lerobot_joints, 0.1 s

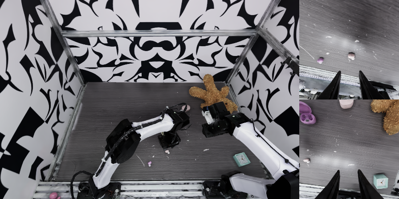R joints 17 69 56 -58 4 4, 250 -243 146, 31 3 -95, 20 -98 4, 41. L joints -57 122 99 -71 8 -75, 192 -37 72, -17 -1 -98, 32 -95 -5, 43. Camera -115 73 879, 62 -1 -78, -1 -100 1
{"right_j1.pos": 16.7, "right_j2.pos": 69.1, "right_j3.pos": 55.9, "right_j4.pos": -57.6, "right_j5.pos": 3.8, "right_j6.pos": 3.6, "right_grip.pos": 43, "left_j1.pos": -57.4, "left_j2.pos": 121.7, "left_j3.pos": 99.4, "left_j4.pos": -71.1, "left_j5.pos": 8.1, "left_j6.pos": -75.5, "left_grip.pos": 46}

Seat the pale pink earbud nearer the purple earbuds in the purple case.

{"right_j1.pos": 16.7, "right_j2.pos": 68.5, "right_j3.pos": 57.4, "right_j4.pos": -61.4, "right_j5.pos": 2.7, "right_j6.pos": 3.4, "right_grip.pos": 42, "left_j1.pos": -58.9, "left_j2.pos": 123.7, "left_j3.pos": 100.6, "left_j4.pos": -71.3, "left_j5.pos": 3.9, "left_j6.pos": -73.9, "left_grip.pos": 46}
